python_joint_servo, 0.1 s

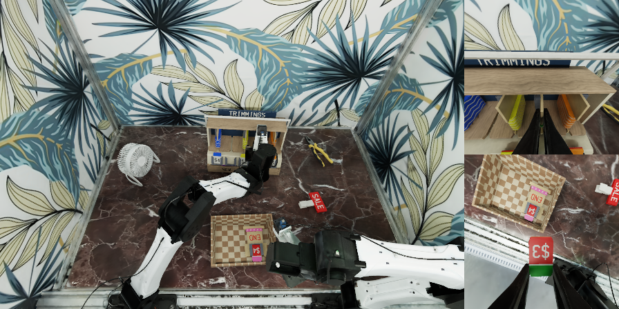R joints 82 69 65 -80 17 57, 75 -113 175, 28 8 -96, 41 -91 4, 31. L joints -46 132 96 25 -40 -8, 520 -66 170, 98 -10 -18, -9 -100 3, 4. Camera -115 58 879, 62 -2 -78, -1 -100 2
right.servo_j([1.426, 1.200, 1.141, -1.397, 0.297, 0.990])
right.gripper.move(0.031)
left.servo_j([-0.798, 2.301, 1.679, 0.435, -0.700, -0.141])
left.gripper.move(0.004)

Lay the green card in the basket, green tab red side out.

right.gripper.move(0.020)
left.servo_j([-0.859, 2.195, 1.534, 0.432, -0.791, -0.174])
left.gripper.move(0.001)
